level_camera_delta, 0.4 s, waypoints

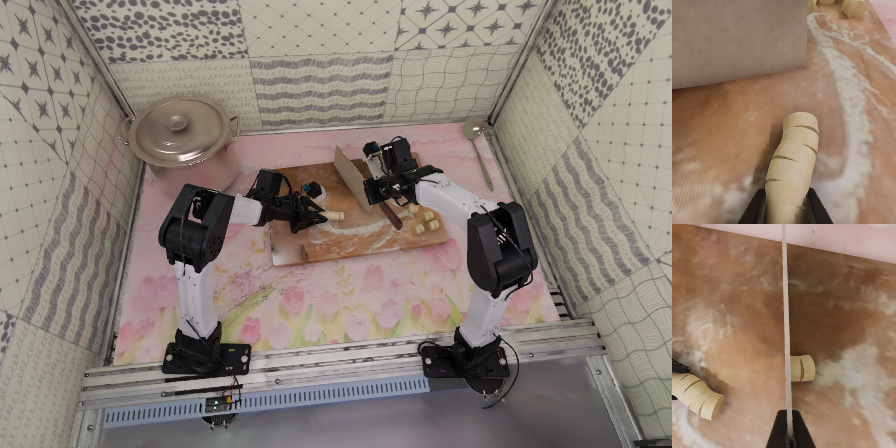R 108 839 607, -38 80 47, 87 12 48, 3. L -21 910 565, 86 48 17, 22 -4 -98, 23. Camera 944, 2 86 51, 100 -2 0

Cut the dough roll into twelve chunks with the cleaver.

R501501499500495501497 L500500500500500500499
